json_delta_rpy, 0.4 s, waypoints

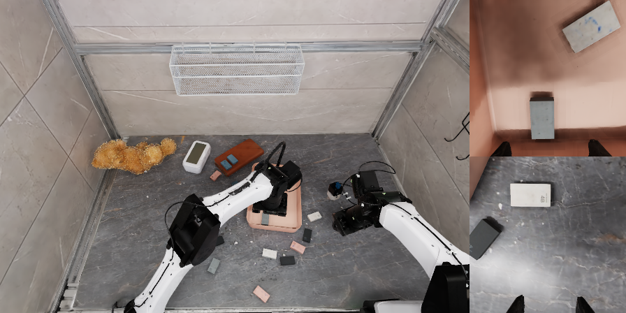R 272 -277 90, 26 10 -96, 36 -93 0, 37. L 338 -57 69, 18 -4 -98, -16 -99 1, 54. Camera -122 55 885, 65 0 -76, -1 -100 -1

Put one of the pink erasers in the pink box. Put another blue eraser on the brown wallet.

{"right": {"position": {"x": -16.9, "y": 41.9, "z": 4.1}, "rotation": {"roll": -0.9, "pitch": 2.9, "yaw": 13.5}, "grip": 0.40}, "left": {"position": {"x": 28.3, "y": 36.5, "z": 39.7}, "rotation": {"roll": -1.6, "pitch": -9.9, "yaw": -13.5}, "grip": 0.70}}
